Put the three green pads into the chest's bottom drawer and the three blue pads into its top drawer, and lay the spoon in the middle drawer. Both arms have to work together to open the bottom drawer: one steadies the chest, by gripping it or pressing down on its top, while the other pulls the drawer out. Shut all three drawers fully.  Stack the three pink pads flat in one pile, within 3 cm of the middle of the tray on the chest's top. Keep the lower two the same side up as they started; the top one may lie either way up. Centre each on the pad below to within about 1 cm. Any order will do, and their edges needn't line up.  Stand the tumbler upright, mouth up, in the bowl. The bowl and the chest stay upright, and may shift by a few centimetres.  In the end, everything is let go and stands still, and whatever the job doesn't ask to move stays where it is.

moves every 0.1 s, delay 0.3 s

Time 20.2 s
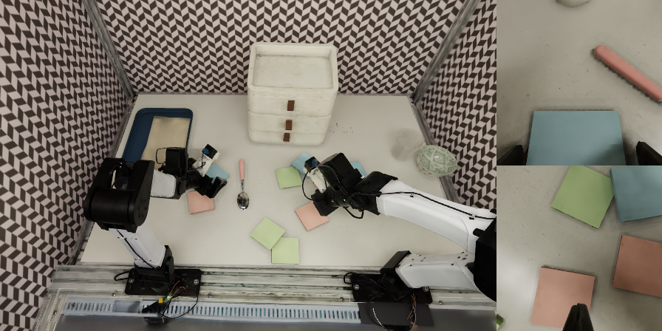C556 R542697355475588541582497557000 L465712387552565555574497433093

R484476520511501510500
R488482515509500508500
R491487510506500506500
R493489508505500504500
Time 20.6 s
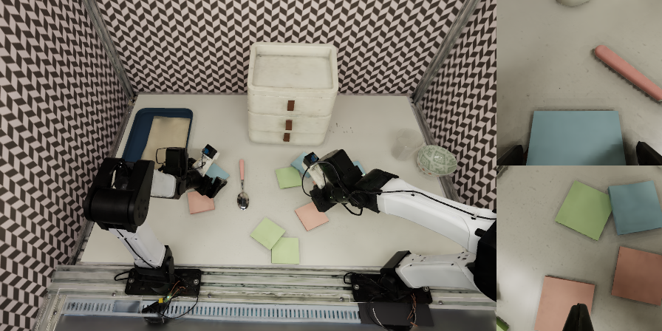C556 R539692358471584546582497556000 L465712387552565555574497433093

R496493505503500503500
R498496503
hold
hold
